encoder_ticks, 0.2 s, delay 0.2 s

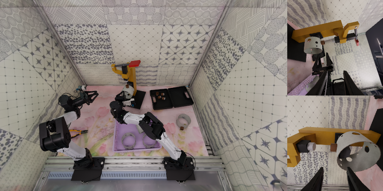R joints 57 137 101 38 68 84, 452 97 207, 98 -20 0, -1 -6 -100, 46. L joints 20 94 49 57 76 -90, 399 284 280, 56 -82 7, -19 -5 98, 32. Camera -118 -60 895, 63 -1 -78, 0 -100 1
2696,3604,3198,2482,2817,3005,46,2281,3113,2605,2697,2915,1021,32

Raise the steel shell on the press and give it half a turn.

2694,3618,3212,2463,2824,3011,46,2281,3113,2605,2697,2915,1021,32
